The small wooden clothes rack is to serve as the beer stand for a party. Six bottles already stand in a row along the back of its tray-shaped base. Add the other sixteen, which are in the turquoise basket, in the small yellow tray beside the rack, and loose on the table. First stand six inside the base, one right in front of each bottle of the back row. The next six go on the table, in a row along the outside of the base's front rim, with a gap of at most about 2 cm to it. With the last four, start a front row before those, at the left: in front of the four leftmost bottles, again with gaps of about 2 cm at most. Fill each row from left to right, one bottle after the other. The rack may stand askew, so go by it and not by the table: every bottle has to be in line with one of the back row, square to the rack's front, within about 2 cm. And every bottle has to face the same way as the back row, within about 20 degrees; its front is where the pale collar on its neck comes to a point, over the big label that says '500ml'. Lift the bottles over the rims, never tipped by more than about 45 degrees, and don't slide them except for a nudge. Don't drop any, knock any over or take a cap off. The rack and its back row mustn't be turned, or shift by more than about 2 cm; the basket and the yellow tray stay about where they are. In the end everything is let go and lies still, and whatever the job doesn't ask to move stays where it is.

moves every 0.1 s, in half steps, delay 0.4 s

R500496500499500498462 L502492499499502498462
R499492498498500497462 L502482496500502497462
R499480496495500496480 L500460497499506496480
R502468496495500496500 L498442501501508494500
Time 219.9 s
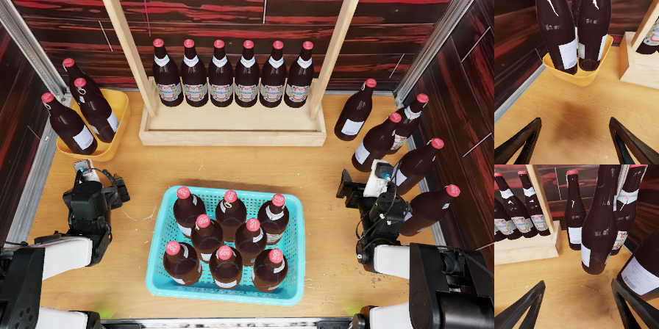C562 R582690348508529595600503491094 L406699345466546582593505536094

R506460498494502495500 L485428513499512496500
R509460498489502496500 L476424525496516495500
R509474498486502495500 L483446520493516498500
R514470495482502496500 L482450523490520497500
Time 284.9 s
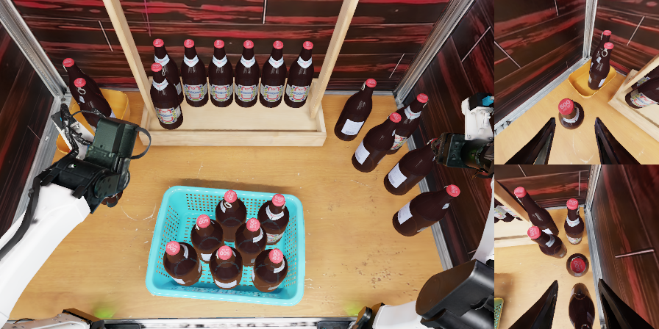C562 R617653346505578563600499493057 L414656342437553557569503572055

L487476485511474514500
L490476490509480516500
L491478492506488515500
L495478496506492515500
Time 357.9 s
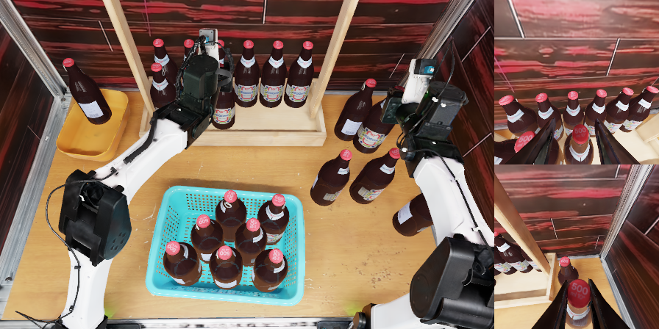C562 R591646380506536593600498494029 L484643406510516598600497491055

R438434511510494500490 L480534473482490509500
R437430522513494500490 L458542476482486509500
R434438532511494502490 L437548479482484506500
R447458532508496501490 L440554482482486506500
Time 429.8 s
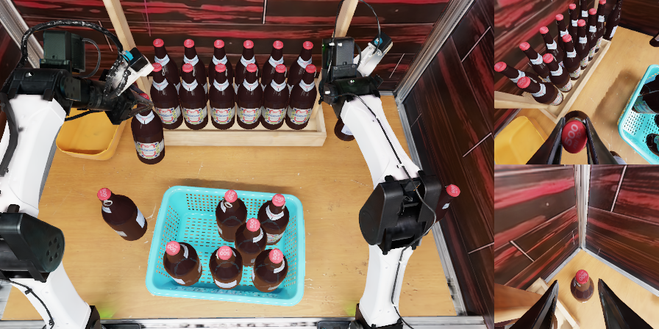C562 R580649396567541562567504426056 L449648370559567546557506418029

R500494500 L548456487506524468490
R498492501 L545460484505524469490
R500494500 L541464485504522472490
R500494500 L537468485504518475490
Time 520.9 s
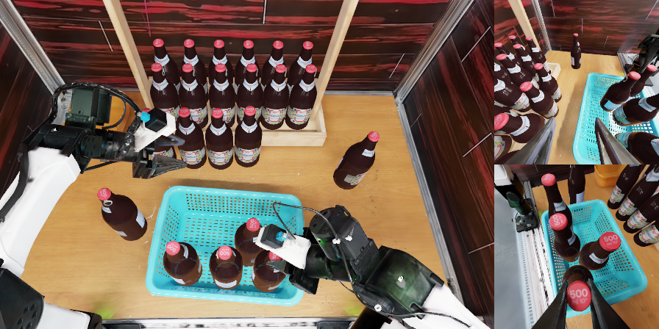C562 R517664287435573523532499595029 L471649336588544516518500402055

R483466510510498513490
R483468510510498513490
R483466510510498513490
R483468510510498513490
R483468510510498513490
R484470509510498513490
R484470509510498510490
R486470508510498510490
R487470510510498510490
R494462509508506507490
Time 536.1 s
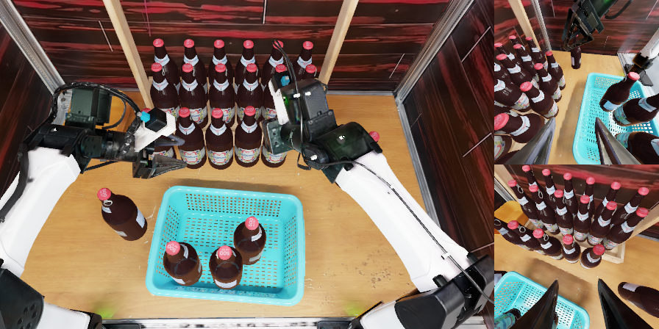C562 R519647353474571565592499539056 L471649336588544516518500402055

R437500422502436503500
R438500419502438503500
R440504415501438502500
R442508411500436500500
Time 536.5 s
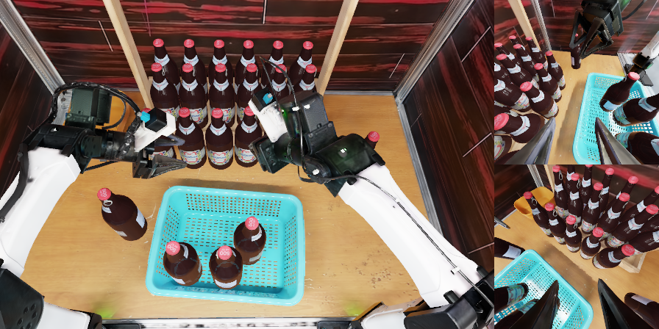C562 R511647343457572555578499563056 L471649336588544516518500402055

R446508410500436500500
R449510411500436500500
R448510409497436500500
R449512411497438500500
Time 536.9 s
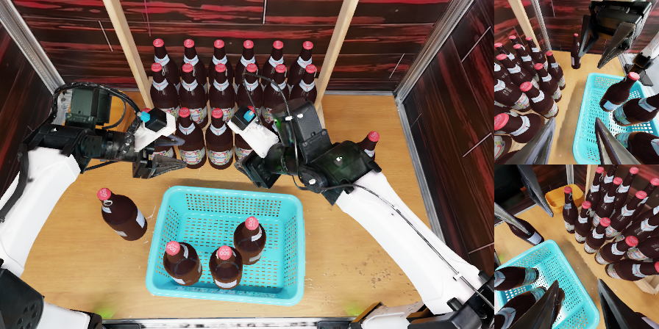C562 R502648333443571541557498582056 L471649336588544516518500402055

R447512415497440500500
R450510422497442500500
R453510426496444501500
R458508429496446501500
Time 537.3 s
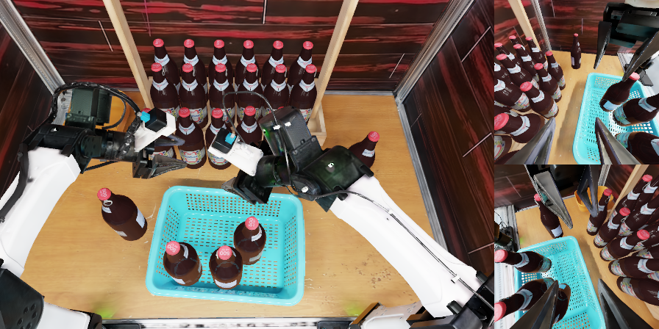C562 R494648322434571524531497595056 L471649336588544516518500402055

R462508429496450501500
R464508432496452501500
R468508434496454501500
R470508440496458501500
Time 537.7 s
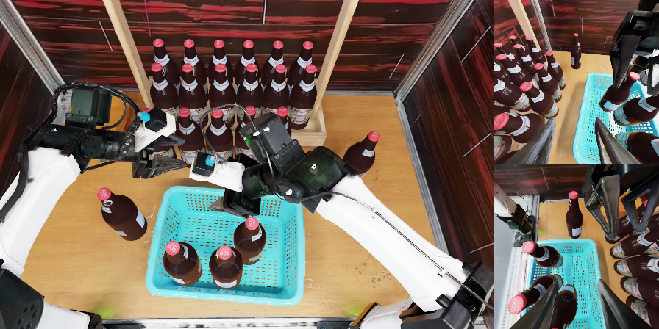C562 R488650314431572509509497600056 L471649336588544516518500402055

R473508440494460499500
R477506445493464500500
R480506450493468500500
R487506460493476500500
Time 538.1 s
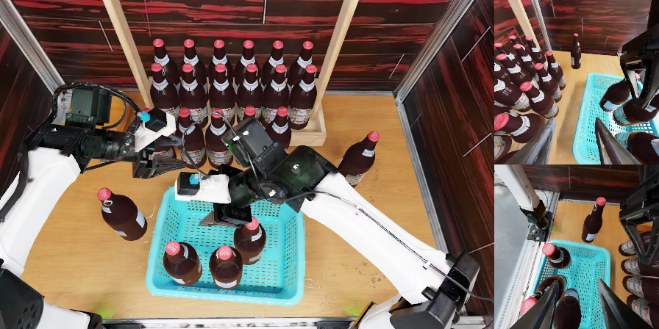C562 R481651305431572493485496599056 L471649336588544516518500402055

R490506463493478500500
R489504466493480500500
R489504466493480500500
R489506466493480500500
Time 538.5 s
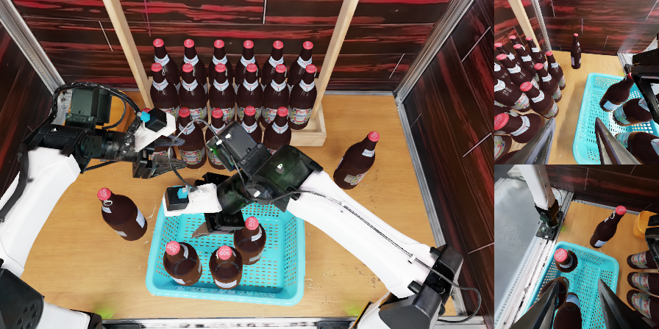C562 R477651300434573483471496596056 L471649336588544516518500402055

R489506466492482499500
R491504467492482499500
R492504469490484500500
R495504474490488500500
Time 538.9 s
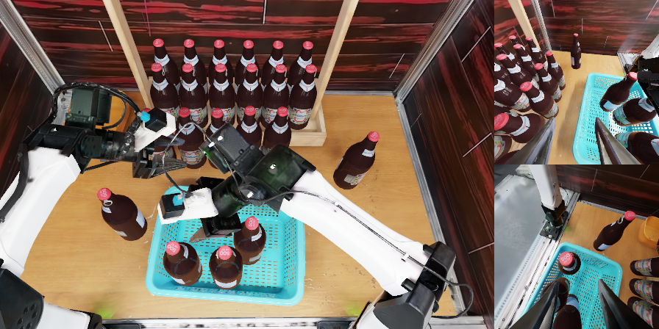C562 R476651298435573479465495593056 L471649336588544516518500402055

R499504476490490500500
R499504478493492500500
R497504480493492500500
R497504480491492502500
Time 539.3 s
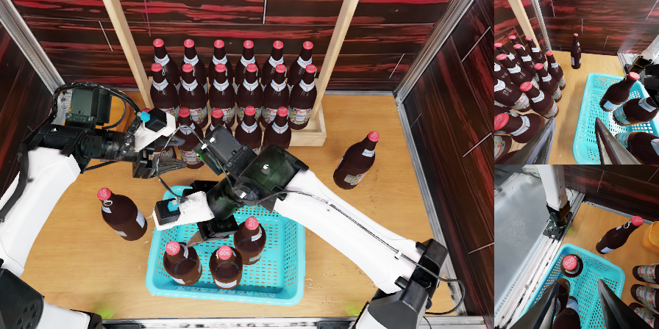C562 R474651296436573476460495592056 L471649336588544516518500402055

R500504483492494499500
R500504490494496499500
R501504494
hold
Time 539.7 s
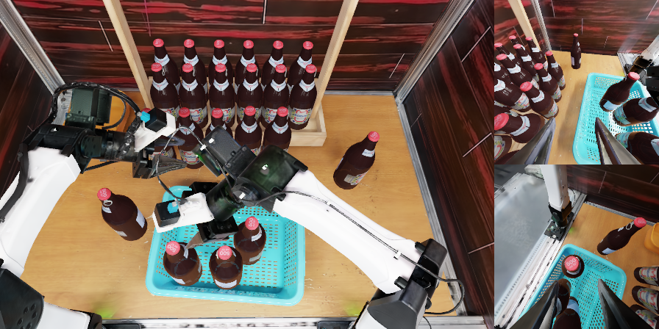C562 R474652295437573475459495591056 L471649336588544516518500402055

hold
hold
hold
R494508495
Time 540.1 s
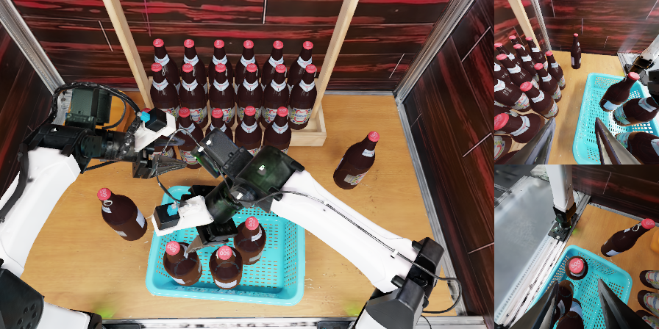C562 R474652293437572471456498590056 L471649336588544516518500402055

R487516490
R479528488
R476536491
R472538496
R470540500
R470538503503506500500
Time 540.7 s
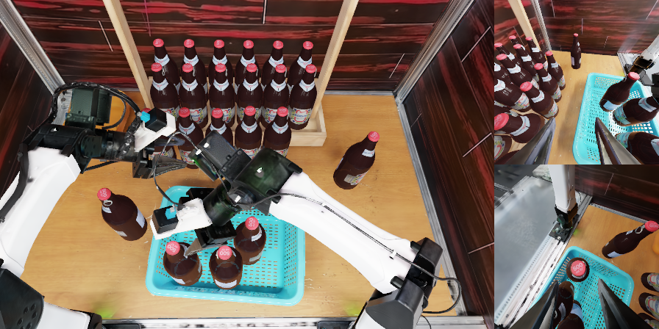C562 R473653291438572469454499589056 L471649336588544516518500402055

R472538506503506500500
R477532509503506500493
R483528510503508498493
R490518513503508498482
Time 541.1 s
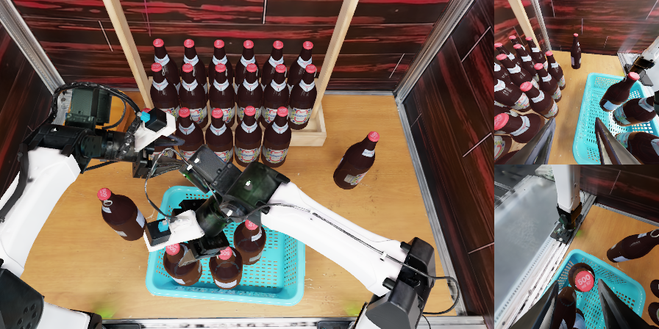C562 R470658288438572467453500588056 L471649336588544516518500402055

R492514513503508498485
R495514514503508498492
R498514511502506496500
R499514508500506497500
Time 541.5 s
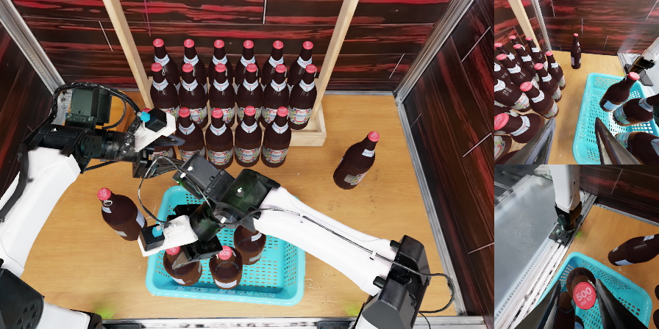C562 R467661287438571467453500588050 L471649336588544516518500402055

R499514508500506497500
R500512507500504497485
R500508507502504499485
R501504504500502497492
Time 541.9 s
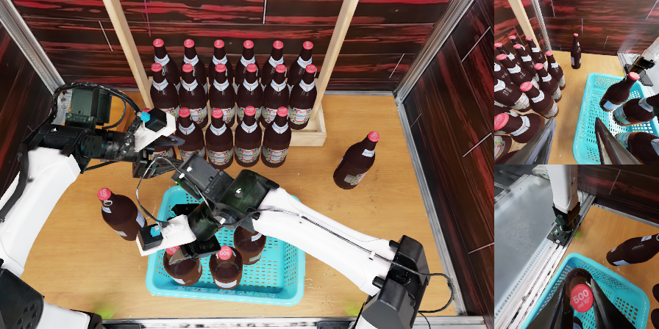C562 R466661288437571468453498588036 L471649336588544516518500402055

R502504503500502497493
R501504502502500499493
R501504502500500497493
R496488501502500506472
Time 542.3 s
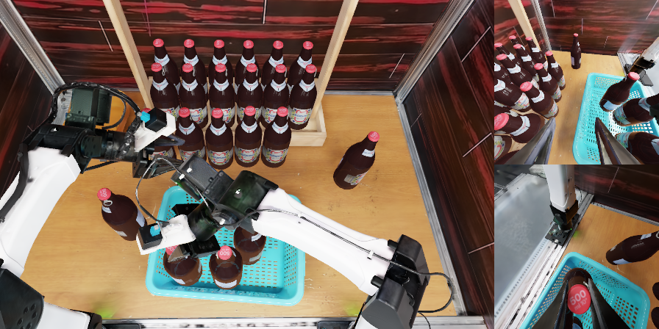C562 R466663288437571469455499589029 L471649336588544516518500402055

R490472500504498512490
R490472500504498512490
R491472502504498512490
R490472500504498512490
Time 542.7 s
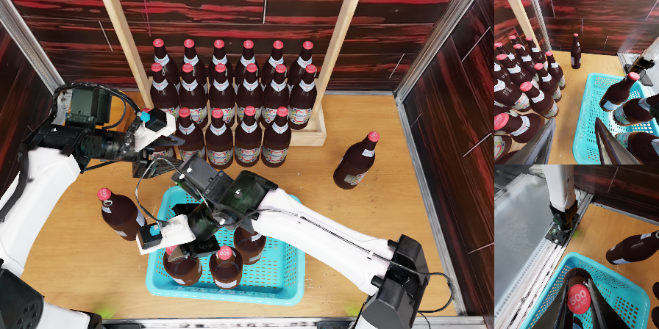C562 R466663288437572470455499589029 L471649336588544516518500402055

R490472500504498512490
R491472502504498512490
R491472502504498512490
R491474502504498512490
R493474500503498510490
R491474502503498510490
R493474500503498510490
R493476500503498510490
R493476500503498510490
R495466504503506508490
R496456505504514505490
R500436510504522505490
R503416515505528506490
R510414513504526505490
R513414510504522505490
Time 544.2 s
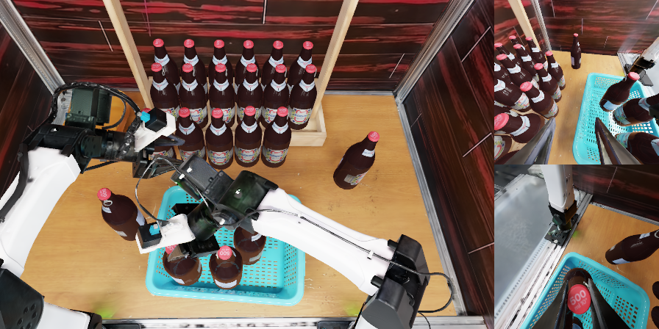C562 R465662289437571470457499590029 L471649336588544516518500402055

R511420504503514508490
R509430498502508509490
R506438495503504510490
R505440496503502510490
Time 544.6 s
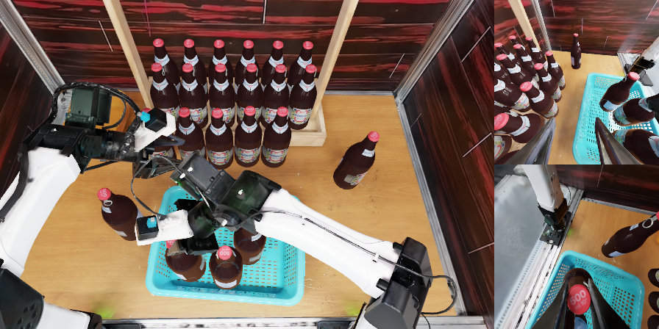C562 R466661291437574477466500594029 L471649336588544516518500402055

R502440496504502512490
R502438496505502514490
R500442497505500514490
R499456498504500512490
